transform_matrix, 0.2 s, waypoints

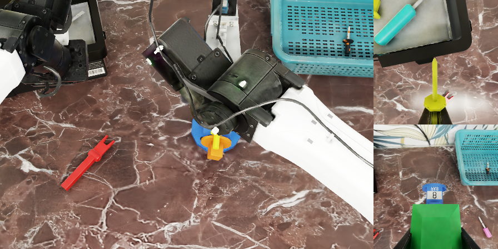R 365 -48 262, 69 -10 -72, -11 -99 4, 50. L 414 213 175, 35 1 -94, 4 -100 0, 9. Camera 7 -2 857, 41 1 -91, 0 -100 -1
right matrix: 0.714 -0.108 0.691 0.365 -0.051 -0.993 -0.103 -0.048 0.698 0.038 -0.715 0.262; gripper: 0.050
left matrix: 0.936 0.043 0.351 0.414 0.041 -0.999 0.015 0.213 0.351 0.000 -0.936 0.175; gripper: 0.009

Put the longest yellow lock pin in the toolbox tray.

right gripper: 0.008
left matrix: 0.897 -0.066 0.438 0.464 -0.050 -0.998 -0.047 0.211 0.440 0.020 -0.898 0.184; gripper: 0.000
